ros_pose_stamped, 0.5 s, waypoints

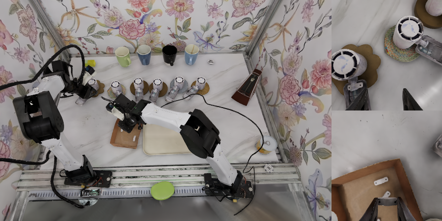R 248 174 62, 17 43 -89, 92 -39 -1, 27. L 413 370 89, 47 -33 -82, -54 -84 3, 44. Camera -137 -41 878, 50 3 -87, 7 -100 0
right_pose: {position: {x: 0.2480, y: 0.1742, z: 0.0625}, orientation: {x: -0.811, y: -0.534, z: -0.195, w: 0.134}}
right_gripper: {position: 0.0273}
left_pose: {position: {x: 0.4130, y: 0.3704, z: 0.0885}, orientation: {x: 0.917, y: -0.263, z: 0.283, w: 0.098}}
left_gripper: {position: 0.0441}

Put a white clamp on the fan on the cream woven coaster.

right_pose: {position: {x: 0.2979, y: 0.1501, z: 0.1061}, orientation: {x: -0.893, y: -0.376, z: -0.229, w: 0.091}}
right_gripper: {position: 0.0000}
left_pose: {position: {x: 0.3694, y: 0.3028, z: 0.0819}, orientation: {x: 0.869, y: -0.391, z: 0.264, w: 0.147}}
left_gripper: {position: 0.0450}
